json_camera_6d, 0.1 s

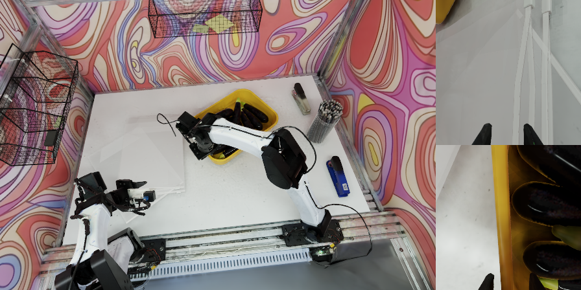R -48 25 914, -4 28 96, 81 -55 20, 31. L -271 155 853, 45 -15 88, 10 99 12, 25. Camera 865, -3 -50 -86
{"right": {"position": [-0.048, 0.025, 0.914], "rotation": [-0.585, -0.784, 0.207, 0.810, -0.552, 0.197], "gripper": 0.031}, "left": {"position": [-0.271, 0.155, 0.853], "rotation": [0.890, -0.035, -0.455, 0.101, 0.987, 0.121], "gripper": 0.025}}

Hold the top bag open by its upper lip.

{"right": {"position": [-0.048, 0.025, 0.914], "rotation": [-0.585, -0.784, 0.207, 0.810, -0.552, 0.197], "gripper": 0.000}, "left": {"position": [-0.271, 0.155, 0.853], "rotation": [0.889, -0.034, -0.456, 0.101, 0.987, 0.123], "gripper": 0.000}}
